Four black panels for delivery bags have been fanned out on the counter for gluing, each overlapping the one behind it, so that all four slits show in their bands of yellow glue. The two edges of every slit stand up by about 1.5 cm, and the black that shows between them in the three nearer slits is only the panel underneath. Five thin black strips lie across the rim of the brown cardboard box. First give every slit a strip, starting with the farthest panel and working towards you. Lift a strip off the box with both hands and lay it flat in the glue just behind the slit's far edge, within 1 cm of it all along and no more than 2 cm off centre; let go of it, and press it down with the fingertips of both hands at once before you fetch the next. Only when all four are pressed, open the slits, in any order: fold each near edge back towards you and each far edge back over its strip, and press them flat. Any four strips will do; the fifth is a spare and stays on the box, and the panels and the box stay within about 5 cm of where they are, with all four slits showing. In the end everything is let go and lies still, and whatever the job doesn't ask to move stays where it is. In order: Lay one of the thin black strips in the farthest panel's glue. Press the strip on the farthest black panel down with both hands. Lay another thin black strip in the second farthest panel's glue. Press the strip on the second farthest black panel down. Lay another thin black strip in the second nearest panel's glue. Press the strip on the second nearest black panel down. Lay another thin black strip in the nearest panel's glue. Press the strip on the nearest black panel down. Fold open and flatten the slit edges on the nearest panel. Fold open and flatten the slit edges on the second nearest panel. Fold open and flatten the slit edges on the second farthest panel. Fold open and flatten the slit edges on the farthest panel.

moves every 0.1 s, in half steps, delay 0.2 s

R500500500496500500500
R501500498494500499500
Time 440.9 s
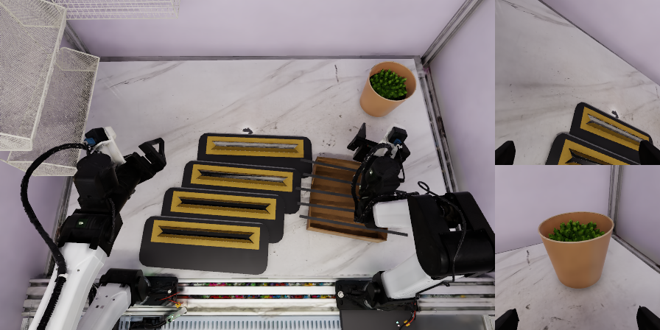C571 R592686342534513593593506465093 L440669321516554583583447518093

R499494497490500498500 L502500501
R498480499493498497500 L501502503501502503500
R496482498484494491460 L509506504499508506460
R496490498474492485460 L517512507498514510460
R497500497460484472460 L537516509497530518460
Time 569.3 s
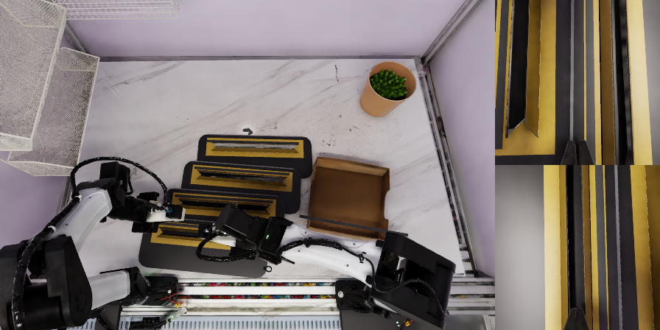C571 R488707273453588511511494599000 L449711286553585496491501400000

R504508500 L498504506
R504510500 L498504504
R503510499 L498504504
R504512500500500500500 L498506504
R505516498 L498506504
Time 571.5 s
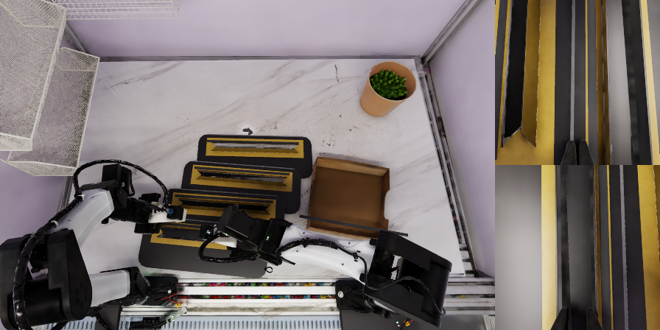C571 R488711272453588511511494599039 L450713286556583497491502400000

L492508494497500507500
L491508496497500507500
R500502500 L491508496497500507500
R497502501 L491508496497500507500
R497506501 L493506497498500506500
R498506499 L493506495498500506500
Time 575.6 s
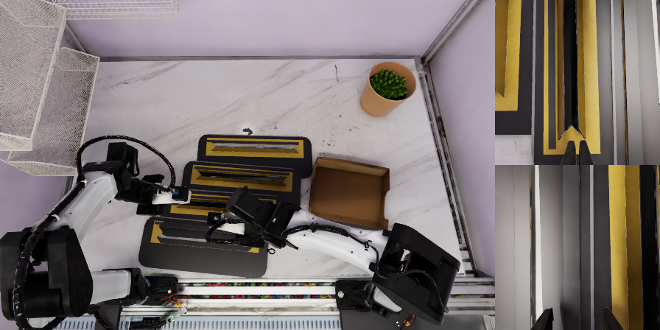C571 R496707284456590508510496599016 L455706299551586497491502400000

R509486545506494507500 L532490548504496495500
R501502518503494503500 L520494530504496495500
R496508505501492503500 L513496525505496493500
R494506504500494504500 L511494520505496493500
R495504502500494504500 L510492517504498495500
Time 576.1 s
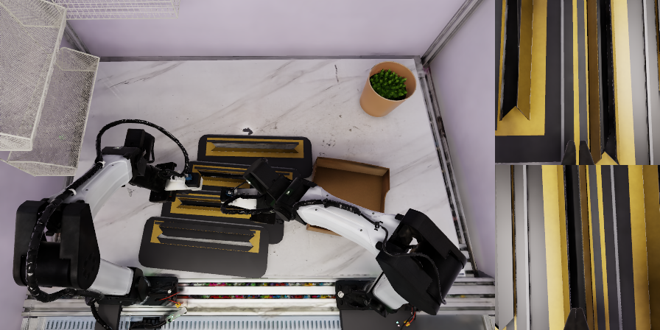C571 R501707293455589510511494599000 L459708305550586495492500400000

R495500502500496504500 L512490514504498495500
L511490511502498494500
L511488511502498494500
L511488509502498494500
L511488509502498494500
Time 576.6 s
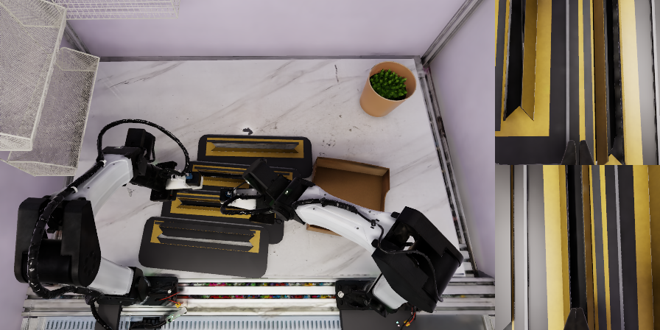C571 R500707294455589510510494599000 L459709306551586496492501400000

L511488511502498494500
L509488508502500494500
L507488509
L505490509
L504492506
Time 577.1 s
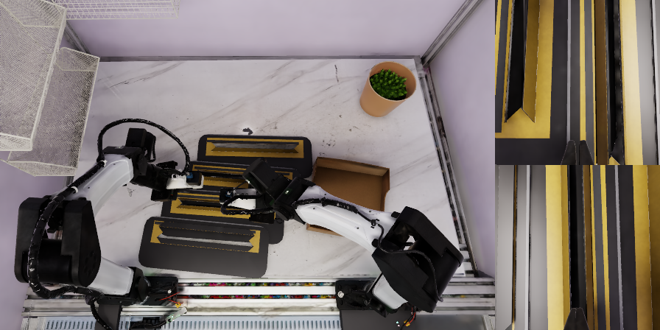C571 R500707294453588509509494599000 L460708306552586497493501400000

L502496501
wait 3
R500502500 L499506502502500501500
R500504500 L499512506504500502500
R500506500 L499518502
R502508501 L499524497499500502500
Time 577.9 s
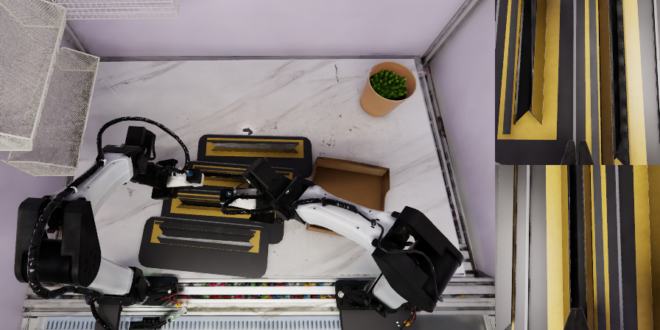C571 R500707294453588509509494599000 L460707308553585498493502400000

R499504502 L499526493
R499502502 L498526490
L498524488
R499500502 L497524488
R499500502 L497524486
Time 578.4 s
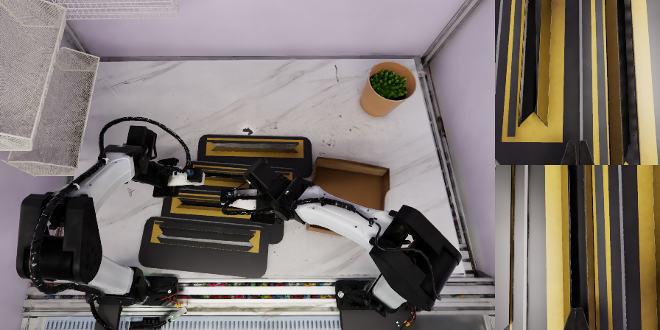C571 R500708293454588509509495599000 L460709309553585499492504400000

R499500502 L497522486
R497502501 L497520488
R497504501 L497518488
R497508501 L497520488
R497508501 L497520488
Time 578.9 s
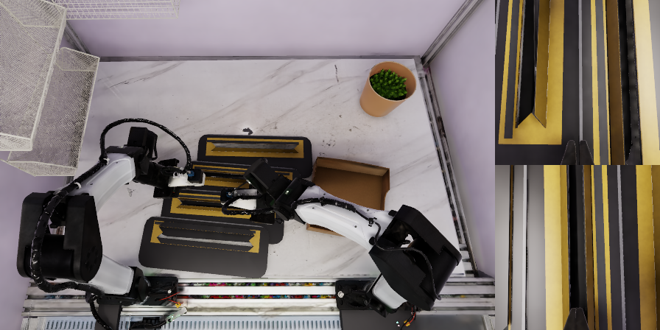C571 R500709294454588509509495599000 L460710309553585499492504400000

R497508501 L496518490
R500510500 L496516494
R500508500 L497518492
R500506500 L496520490
L497520488496498500500
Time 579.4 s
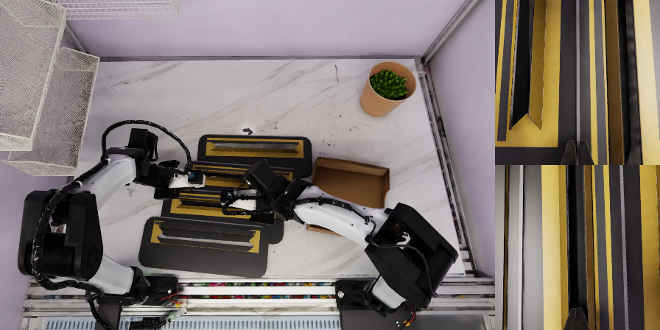C571 R500711294454588509509495599000 L460711308553585499492503400000

L497518488
L498514490
L497510492
L496510494
L496510494
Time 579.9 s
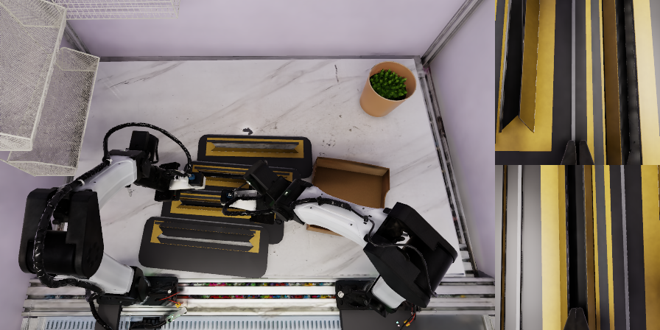C571 R500711294453588509509494599000 L460713307553585498493502400000

L497510492
L497510492
L494508493
L494508493
L494508493496500505500
L495508491496500505500
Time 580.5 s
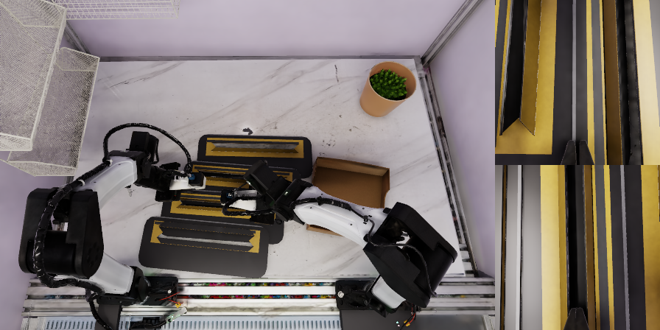C571 R500711294453588509509494599000 L461713307554584498493503400000

R501500498500500500539 L494508493496500505500
R500500500500500500539 L494508493496500505500
R501500498500500500524 L494508493496500505500
L494508493496500505500
L494508493496500505500
L494508493496500505500
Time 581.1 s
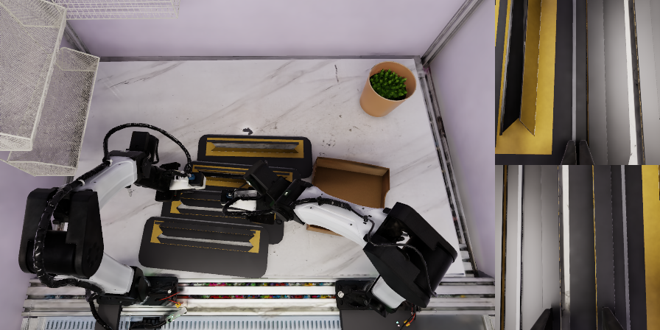C571 R500711294453588509509495599039 L461713307554584498493503400000

R497498501 L494508493496500505500
R497500503 L494508493496500505500
R497504501 L494508493496500505500
R498506499 L494508493496500505500
R501510498 L494508493496500505500
R503514497499500497500 L494508493496500505500
R510526491496500494500 L494508493496500505500
R516536487493500491500 L492508492496500505500
R517536490495502491500 L492508492496500505500
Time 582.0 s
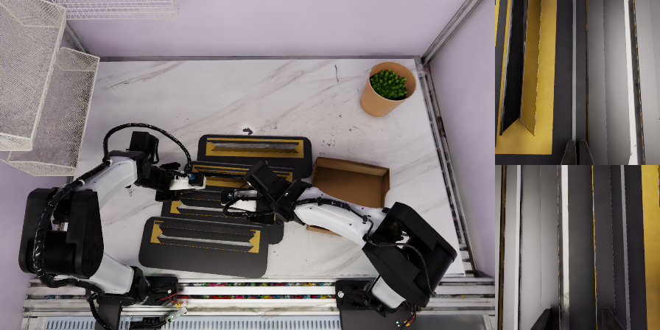C571 R500711294452587510509494599039 L461713307554584498493503400000

R519536491495502491500 L494508493496500505500
R522536490500502489500 L494508493496500505500
R524536490504504486500 L494508493496500505500
R526538485503502484500 L494508493496500505500
R529538478501502483500 L494508493496500505500
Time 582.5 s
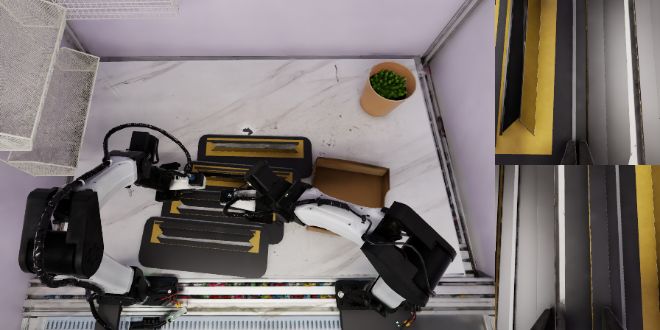C571 R499711295450586512509492599039 L461713307554584498493503400000

R531538478499502482500 L494508493496500505500
R531538478497502481500 L494508493496500505500
R533538479495502481500 L494508493496500505500
R533538479495502481500 L494508493496500505500
R533538479495502481500 L494508493496500505500
